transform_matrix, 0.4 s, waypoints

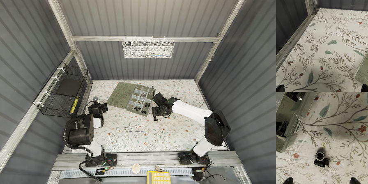R 296 -93 100, 30 11 -95, 12 -99 -7, 69. L 389 393 81, 85 33 -42, 33 -94 -9, 94. Camera -129 71 877, 63 -1 -77, -2 -100 0
right matrix: 0.945 0.124 0.303 0.296 0.095 -0.990 0.107 -0.093 0.313 -0.072 -0.947 0.100; gripper: 0.069
left matrix: 0.421 0.326 0.846 0.389 0.060 -0.941 0.333 0.393 0.905 -0.090 -0.416 0.081; gripper: 0.094

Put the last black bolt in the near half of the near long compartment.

right matrix: 0.961 0.070 0.268 0.264 0.030 -0.988 0.152 -0.092 0.275 -0.138 -0.951 0.083; gripper: 0.070
left matrix: 0.421 0.326 0.847 0.389 0.059 -0.941 0.333 0.394 0.905 -0.090 -0.415 0.081
